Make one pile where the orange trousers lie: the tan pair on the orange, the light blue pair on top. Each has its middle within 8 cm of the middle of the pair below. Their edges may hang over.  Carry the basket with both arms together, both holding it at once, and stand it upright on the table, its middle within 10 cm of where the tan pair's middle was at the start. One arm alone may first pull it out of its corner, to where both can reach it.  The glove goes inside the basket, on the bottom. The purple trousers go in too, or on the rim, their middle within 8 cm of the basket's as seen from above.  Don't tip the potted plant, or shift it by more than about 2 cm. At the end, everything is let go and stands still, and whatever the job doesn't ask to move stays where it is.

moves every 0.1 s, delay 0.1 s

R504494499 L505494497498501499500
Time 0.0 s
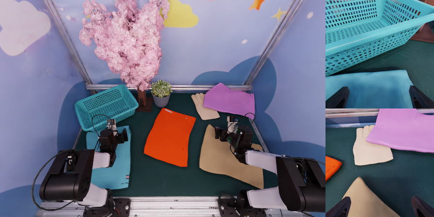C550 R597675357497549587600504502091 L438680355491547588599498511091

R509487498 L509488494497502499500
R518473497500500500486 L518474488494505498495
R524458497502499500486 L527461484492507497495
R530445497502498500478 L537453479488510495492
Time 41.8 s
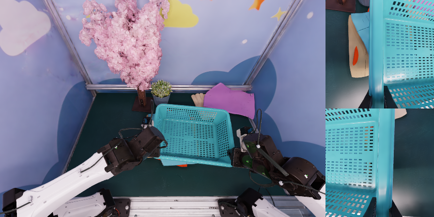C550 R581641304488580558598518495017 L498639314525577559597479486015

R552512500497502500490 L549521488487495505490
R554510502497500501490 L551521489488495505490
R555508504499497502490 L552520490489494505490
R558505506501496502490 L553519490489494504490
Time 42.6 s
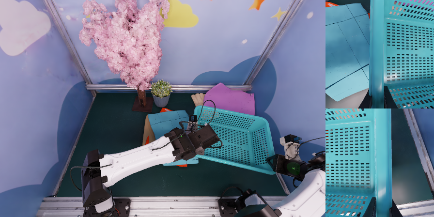C550 R623644298499584555596515478018 L542642317529580552595481477015

R540523500502498503490 L531536489492496505490
R533532501502498503490 L524545489492495504490
R523545502501499503490 L513558489492494504490
R517556502500500503490 L506567488492494505490
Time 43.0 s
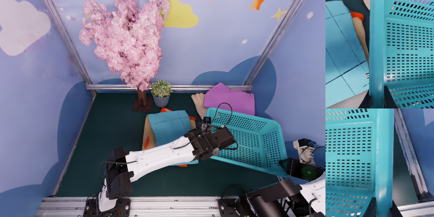C550 R636651296499583556596516479018 L556649317530581551595481474015

R512554503 L501568488493494504490
R511549503 L501564488493494503490
R510539503 L499554488493494503490
R508533502 L496547488493494504490
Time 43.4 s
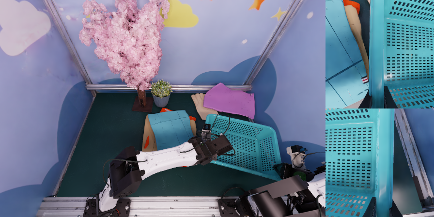C550 R638663296499583556596516479018 L558661318530581551595481474015

R505528502 L494541487493494504490
R503526502 L492538487493494505490
R502522501500500503490 L491533487492494505490
R501518501500500504490 L490529486492494505490
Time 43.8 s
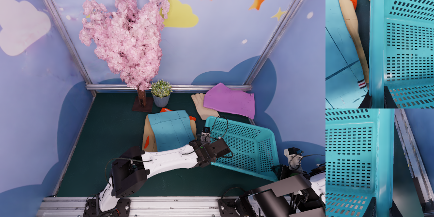C550 R639668296500582557597515479018 L559666318531580551594480474015

R501515501500500504490 L489526486492494505490
R500515501500500504490 L489526486492493505490
R500515501500500504490 L488525486492493506490
R499515501500500504490 L488525486492493506490
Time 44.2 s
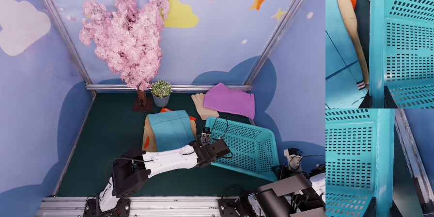C550 R639668296500582557597514478018 L559667318531580551594480473015

R499515501500500504490 L488525486492494506490
R500514502500499504490 L488525486492493506490
R500514502500499504536 L488525486492493506538
R500514502500500504536 L488524486492493506538
R500514501499503506528 L486525485492493507529
R503511500500510509500 L478529483490494511500
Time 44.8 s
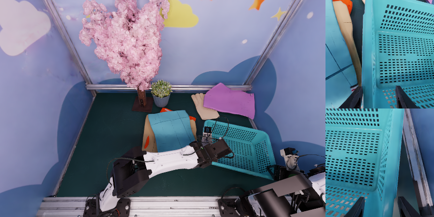C550 R637670296497583556599511489052 L563666318536577553593475474051

R506506501500512508500 L474528485490495512500
R506502501500512507500 L473524488491495512500
R505500501500511506500 L473520490492497512500
R503500500500511506500 L474518490493498512500
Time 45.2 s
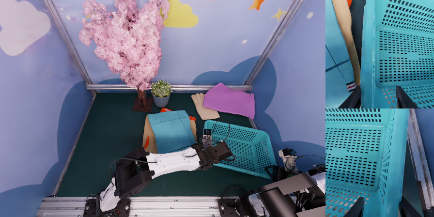C550 R638672297496583556598513488052 L562669317533579552594475478051

R502499500500509505500 L477516491494500511500
R501499501500507505500 L480514493495500510500
R500499500500505504500 L483511495496500509500
R500499500500504503500 L488507496498500507500
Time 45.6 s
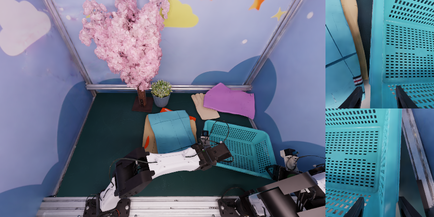C550 R639672297496583556597516483052 L559672315528583549596479480051

L492504498499501504500
L497501500
L497501500
L498501499
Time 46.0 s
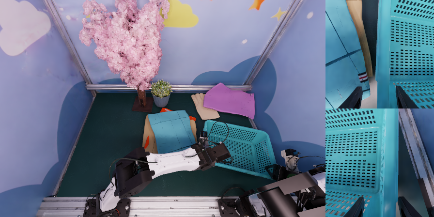C550 R639672297496583556596518480052 L557673314526584548596482480051

L498501499
L498501499
L498501499
L498501499
L498501500
L498501499
L498501499
L498501499
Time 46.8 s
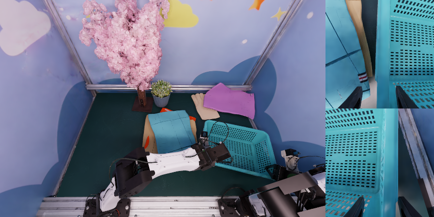C550 R639672297496583556596518479052 L557673314526584548596482480051

hold
hold
hold
R500492500 L499492499
R500483500 L499483500
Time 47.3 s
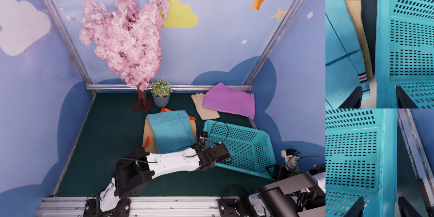C550 R639672297497582556596518480052 L557673314526584548596482480051

R499466500 L499465500
R497454499 L501446501
R493447499 L505431502501499496500
R489447500499500503500 L508422504502499494500
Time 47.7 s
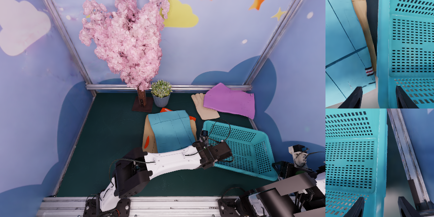C550 R642658298501582557597513480052 L555664313521587545597487479051

R481460508499503507500 L496434504502498495500
R476471516499507509500 L484450504502498497500
R469487532499513512500 L463472506502498500500
R469495543500520512500 L451476509503497499500
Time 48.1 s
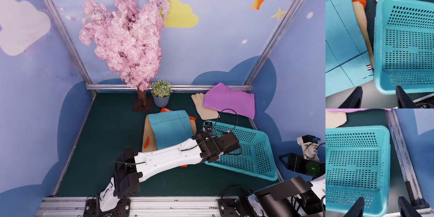C550 R639646302499581558597516480052 L553652313522587545597487478051

R471500553500527511500 L439476513505497497500
R477505558500533511500 L439472515506497494500
R483506563500538511500 L440473516507498493500
R489505566500542510500 L443475517508499492500
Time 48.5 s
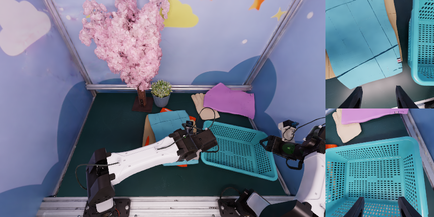C550 R623645319495581558592526471052 L529651313512589545598496481051

R492504569501543509500 L445478517508499492500
R493500571503544507500 L445479517508500493500
R494492575506544505500 L445479517508500494500
R492488576508543504500 L444480517508501494500
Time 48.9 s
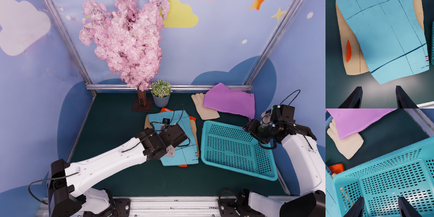C550 R611649342502585553574534442052 L501649316510588546599498483051

R490489575509542504496 L443481516508501495500
R488491573508540504500 L442482516508502496500
R486493572508539505500 L443482516509503497500
R485494571507538505500 L442483516508503498500
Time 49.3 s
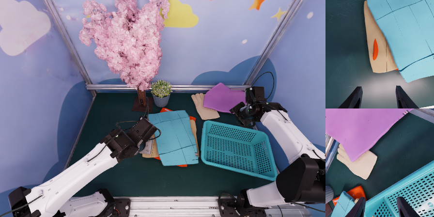C550 R603647362511584553554539426049 L480647318508587548599499486051

R485497564505537505500 L446484515508504499500
R485500558503535504500 L450484515508506499500
R489508545502533504500 L462486513508507500500
R492515533500531503500 L470486513508508500500
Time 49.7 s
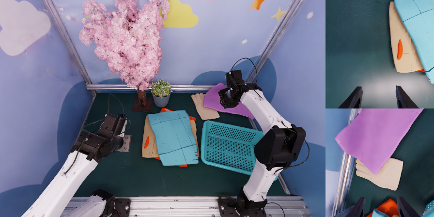C550 R593645389519582553525549416049 L456647320504587549600500491051

R498528516495525500500 L483485513509508499500
R501535508491518498500 L490484513509507499500
R506548495487512496500 L498483513509505498500
R508556487486509495500 L502483513509504498500
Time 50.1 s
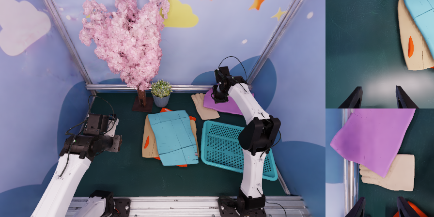C550 R590653395523587545508544411049 L450647320506588548599501485051

R509561482486506494500 L503483513509502498500
R509565481486505494500 L502483514509500498500
R508558487489504494500 L501483514510499498500
R507551492491503494500 L501483514510499498500
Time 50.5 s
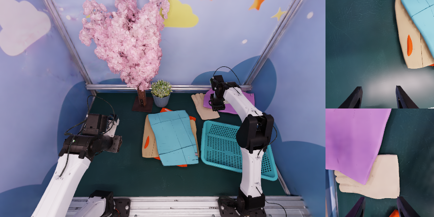C550 R591670388525592530506529405049 L450647320508588548599501483051

R506539495494503495500 L501483514509499498500
R506530496496502495500 L501485512508499498500
R505521497497502495500 L501488510506499499500
R505516498498502495500 L501490507504499499500
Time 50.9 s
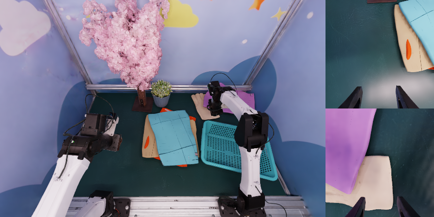C550 R591677387525593525506525403049 L451645322508585552599501483051

R504514498499502495500 L500494504
R505513499499502495500 L500497501
R505513498498502495500
R505512498498502495500
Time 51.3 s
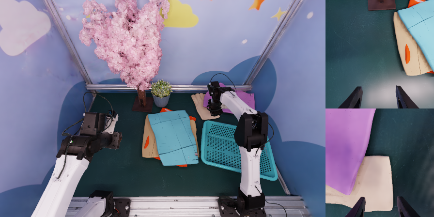C550 R591678387525593526506525403049 L451643323509583555599501483051

R505512497498502495500
R505508498499502496500
R504503499500501497500
L500502499
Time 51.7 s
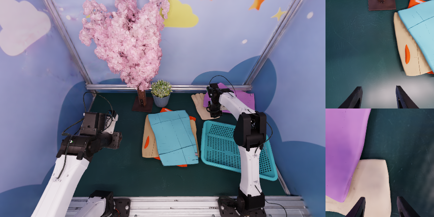C550 R592681387529593523505523403049 L451643323509583555599500484051

L500502499
L500502499
L500502499
L500502499
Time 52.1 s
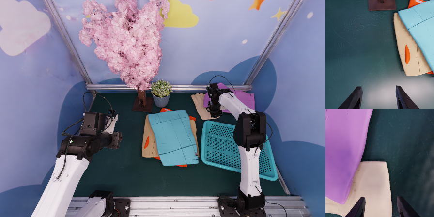C550 R593681387530592524505523403049 L451643323509583555599500484051

L500502499
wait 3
R499508500
R499516500
R499521500
R499520502
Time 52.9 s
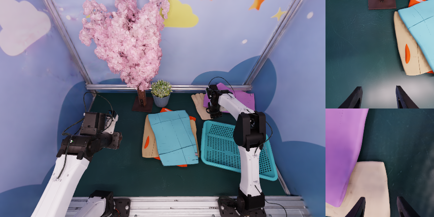C550 R593684386530593523505522403049 L451643323509583554599500484051

R499517505
R499515505
R499514504
R499514503
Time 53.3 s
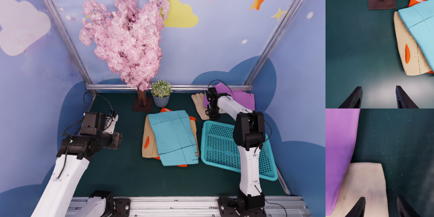C550 R593688386530592523505523403049 L451643323509583554599500484051

R499513503
R499513502
R499513501
R499510501500500501460
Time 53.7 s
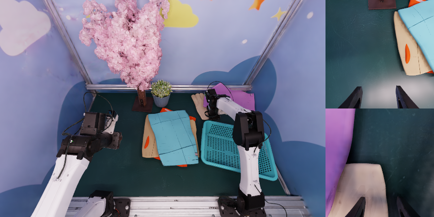C550 R593691387530592524505523403049 L451643323509583554599500484051

R499509501500500501460
R499507501499500501470
R500509497497500501489
R500509495497500501491
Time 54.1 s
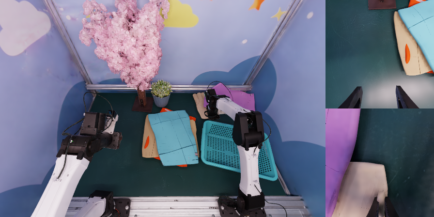C550 R592691388530592526505526404010 L451643323509583554599500484051

R500509496497500501491
R500509495497500501491
R500508495497500501491
R499508496497500501491
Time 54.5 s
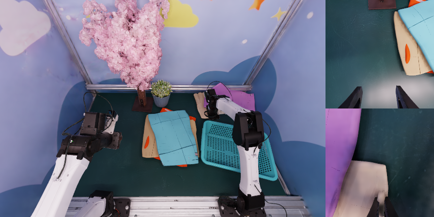C550 R592691388530591526506526404010 L451643323509583554599500484051

R499508496
R498507496
R499507496
R499507496
R499506496
R499506496
R499506496
R499506496
R499506496
R499506496
R499506496
R499506496
R499498496499500500492
R499490496499499500492
R499473497501498499492
R500456497503496499492
R500433497506495498492
R501410499509494498492
R502390504514493497492
R503376510519492497492
